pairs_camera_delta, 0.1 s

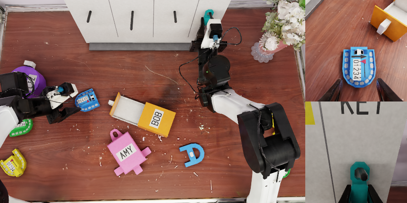R 168 -248 768, 1 -99 13, 100 1 2, 21. L -265 2 830, 62 -12 77, 43 88 -21, 53. Camera 859, 1 -24 -97

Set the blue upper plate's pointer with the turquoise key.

R: position x=+0 y=+0 z=+0 grip=-21 | L: position x=+8 y=-1 z=+14 rotation rx=-0.1 ry=-0.9 rz=+0.2 grip=+1
